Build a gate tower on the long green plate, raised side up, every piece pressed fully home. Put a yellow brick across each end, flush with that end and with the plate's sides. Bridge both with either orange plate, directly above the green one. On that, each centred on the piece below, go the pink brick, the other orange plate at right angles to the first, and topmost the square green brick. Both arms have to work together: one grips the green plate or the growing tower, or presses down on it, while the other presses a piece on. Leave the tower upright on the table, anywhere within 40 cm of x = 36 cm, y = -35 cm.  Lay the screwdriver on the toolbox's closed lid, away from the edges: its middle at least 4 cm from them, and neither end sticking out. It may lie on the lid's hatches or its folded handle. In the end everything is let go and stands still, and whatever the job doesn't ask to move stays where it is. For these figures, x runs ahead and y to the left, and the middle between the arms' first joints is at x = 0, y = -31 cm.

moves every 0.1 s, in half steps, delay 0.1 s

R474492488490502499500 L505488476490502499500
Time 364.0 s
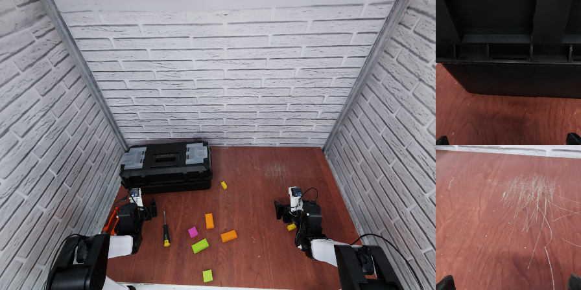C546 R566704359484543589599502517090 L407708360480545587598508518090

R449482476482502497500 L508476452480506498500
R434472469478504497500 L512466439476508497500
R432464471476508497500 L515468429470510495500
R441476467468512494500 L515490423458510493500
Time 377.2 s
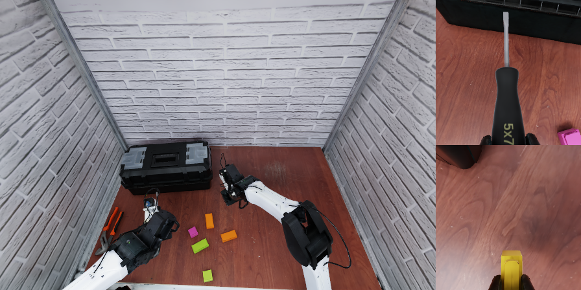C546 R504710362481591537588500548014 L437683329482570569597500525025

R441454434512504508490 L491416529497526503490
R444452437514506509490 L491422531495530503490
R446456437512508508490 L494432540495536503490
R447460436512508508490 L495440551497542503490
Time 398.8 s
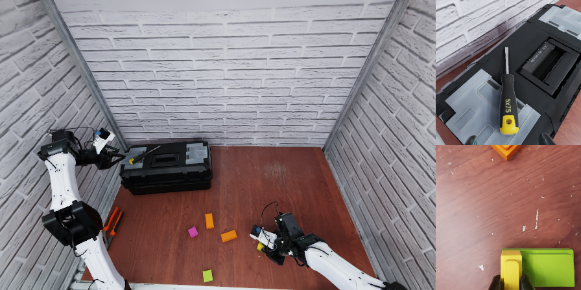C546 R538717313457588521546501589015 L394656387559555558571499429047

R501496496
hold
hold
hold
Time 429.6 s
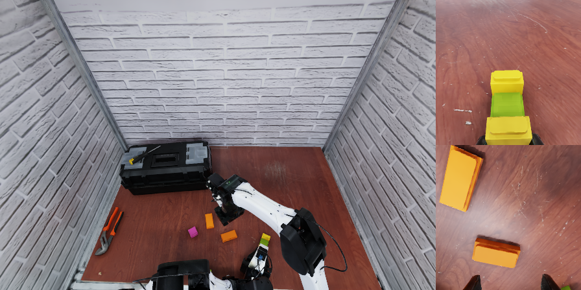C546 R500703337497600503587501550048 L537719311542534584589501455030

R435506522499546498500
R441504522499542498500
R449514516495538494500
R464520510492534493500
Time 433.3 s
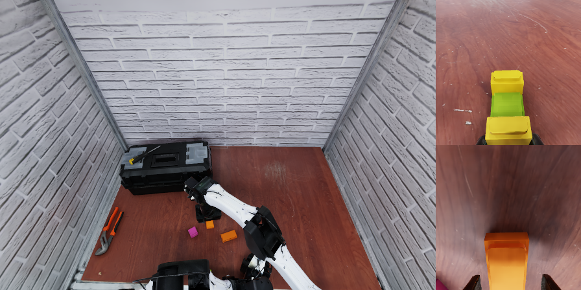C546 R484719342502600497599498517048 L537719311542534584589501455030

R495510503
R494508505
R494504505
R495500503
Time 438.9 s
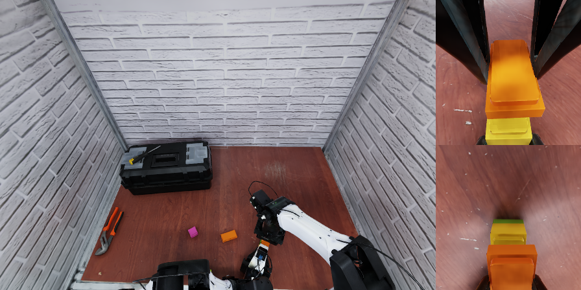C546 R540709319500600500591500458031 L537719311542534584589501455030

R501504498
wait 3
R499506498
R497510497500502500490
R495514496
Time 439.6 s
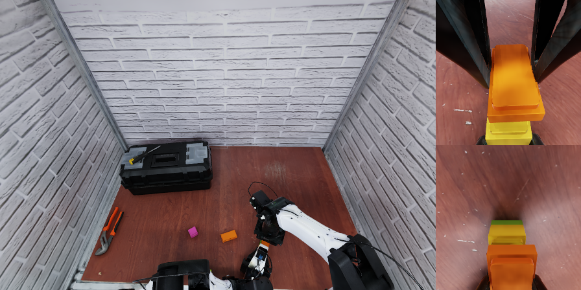C546 R541710318500600499591499458031 L537719311542534584589501455030

R492514498
R490514499500502500490
R491510501
R493508502
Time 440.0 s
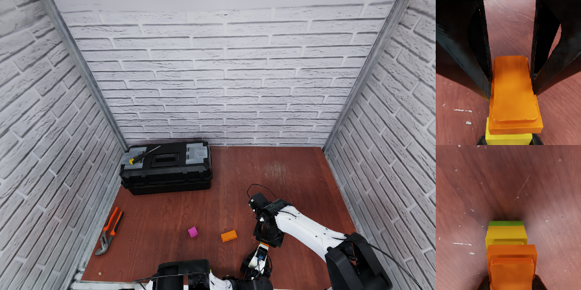C546 R540713318501600498590498457031 L537719311542534584589501455030

R496504501
hold
hold
hold
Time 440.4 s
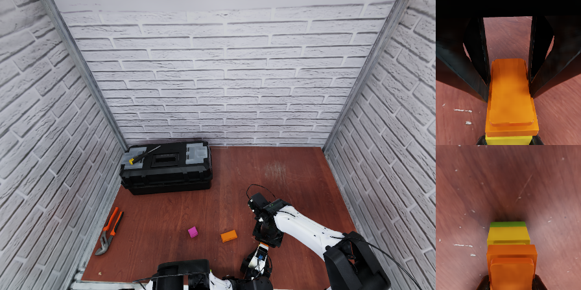C546 R540713318501600498590499456031 L537719311542534584589501455030

hold
hold
R498502499
R498502501
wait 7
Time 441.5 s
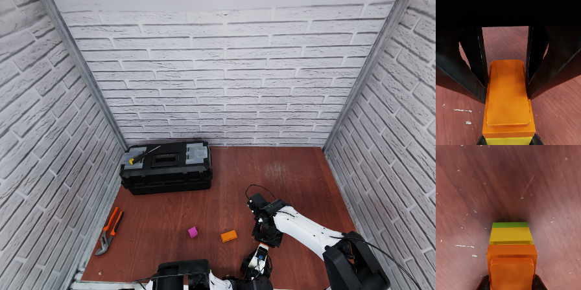C546 R539714318501600499590499456031 L537719311542534584589501455030

hold
R498496501
R498496501
R500498500
R502498499
R503500497
R504502495
R505508491
R509514486
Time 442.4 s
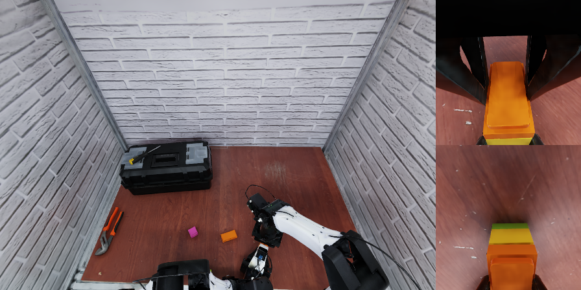C546 R539714318501600499590498456031 L537719311542534584589501455030

R508516488
R508522488
R509520486
R509520484
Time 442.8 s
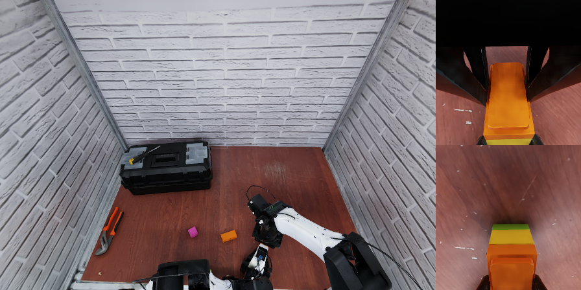C546 R539714318500600500590500456031 L537719311542534584589501455030

R509520484
R511520485
R507510492
R502500499
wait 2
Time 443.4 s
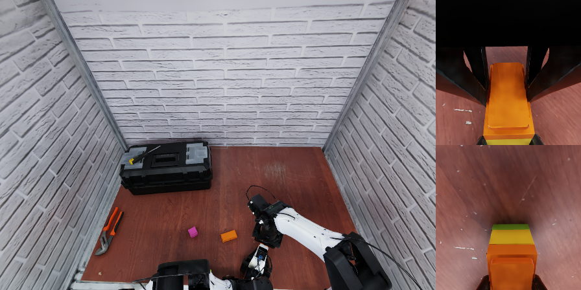C546 R539714318500600500590500456031 L537719311542534584589501455030

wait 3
R500500500
R500498500
R500498500500500500514
R500498500500500500514
R500498500500500500513
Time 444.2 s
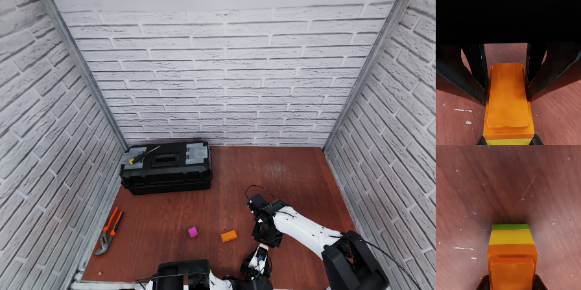C546 R539715318501600498590498456043 L537719311542534584589501455030

R501494502
R501494502
R501494502
R501494502
R501494502
R498476508
R496458511
R497444510
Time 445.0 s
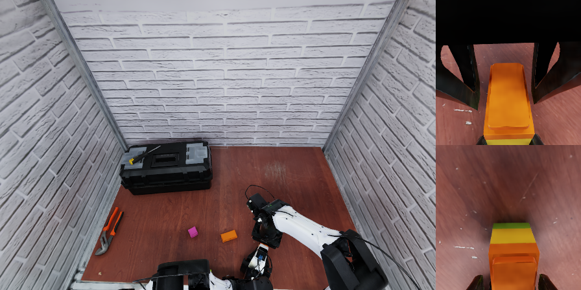C546 R538712319500600498590499456044 L537719311542534584589501455030

R502442501
R485444500499492496500 L499500502500500500518
R466444508502482494500 L499500502500500500518
R457452512502478494500 L500498500500500500517
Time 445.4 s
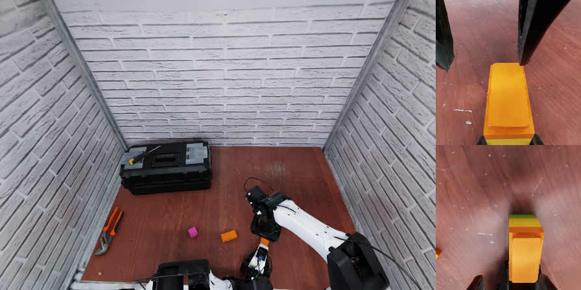C546 R534702322499600501591502459044 L536720311542535584589502455046

R447480517500474492505 L504492501
R444504518497470489505 L504492501
R444512520499470489500 L504494501
R438512525502468492500 L504488501504500495500
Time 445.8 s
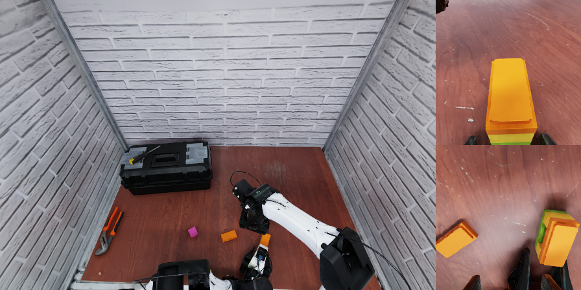C546 R525699325499600503596502471048 L536720311542535584589502455047

R435508528504466493500 L504484501509500492500
R437510529504468493500 L504480501511498493500
R432512525504466493500 L504476501514498490500
R431514521504464493500 L503472505516496488500
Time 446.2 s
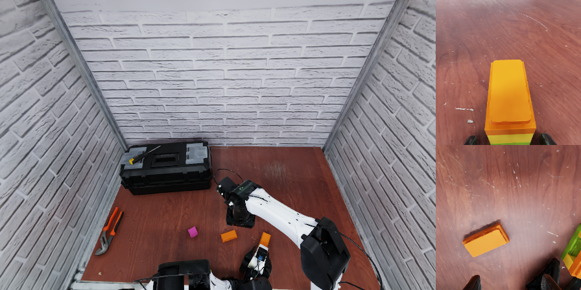C546 R513699330499600505599502487048 L536720311543533584589503454048

R436514518504468493500 L500470506517494486500
R431514512504466495500 L500468506516494488500
R429516507504464495500 L500468506516494488500
R434516505504466495500 L500468506514492488500
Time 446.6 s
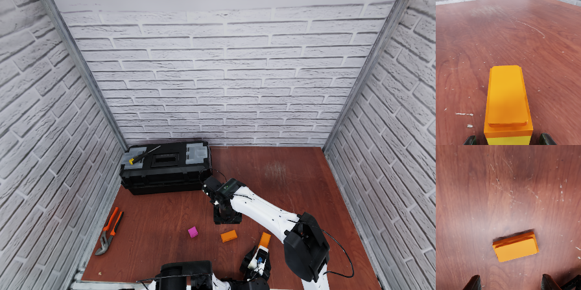C546 R499699334498600508600502506048 L537718311544527586588504453048

R430518497506466495500 L498470506512492487500
R426518494506466494500 L498472506510492488500
R429516493506468494500 L499474504507494490500
R425518494506466495500 L498476506505494489500
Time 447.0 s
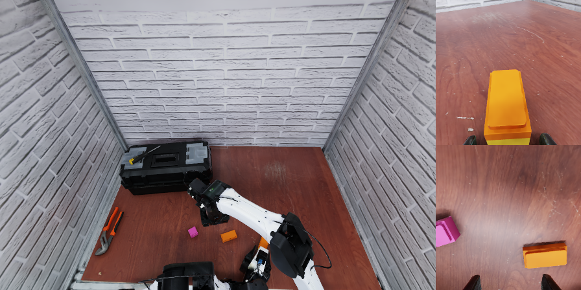C546 R486700333496599511597502523048 L537718312544524586588505454048

R426522490504466495500 L498476506504492489500
R431522492504468495500 L499478504504494489500
R442534493504472495500 L501478502504494489500
R454540492502476492500 L504480501502498488500
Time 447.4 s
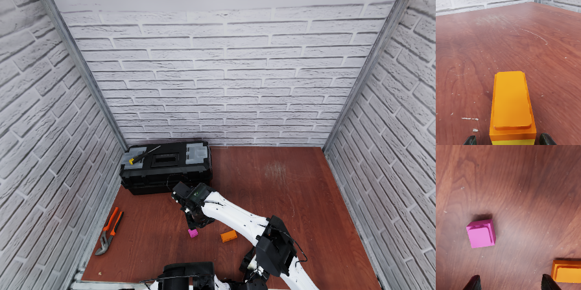C546 R473701332492599513592502538048 L536717312542523588590506456048

R464542493502480494500 L506480500501500490500
R470540497502484494500 L507484498500500492500
R473536498501486496500 L507488498
R475530501503488497500 L504490499
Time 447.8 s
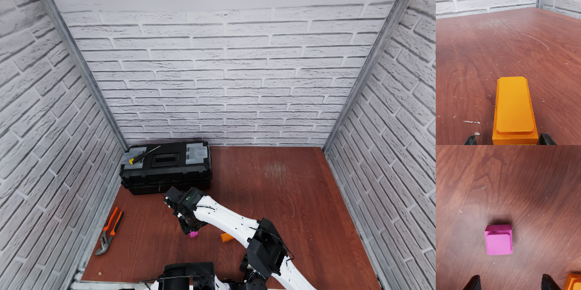C546 R469704330493599512589501545048 L536716312542521588590504457048

R481528500503490497500 L504492499
R490530499501494496500 L504492501
R494534500 L504492501
R493536502 L504494501
